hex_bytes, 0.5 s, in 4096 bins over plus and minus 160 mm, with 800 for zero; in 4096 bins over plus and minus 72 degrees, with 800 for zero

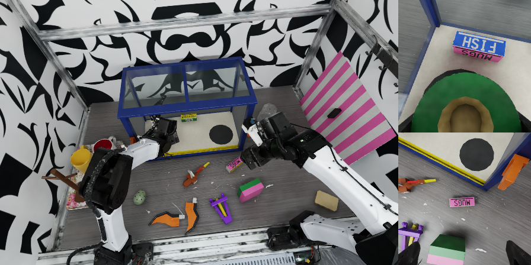R 170 677 370, -30 87 40, 81 1 58, 95. L -191 827 532, -21 73 65, 94 -3 34, 86. Camera 889, -2 83 56, 100 3 0

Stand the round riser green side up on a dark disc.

7F280080D8037FD7FE0017FD80480A806801801873
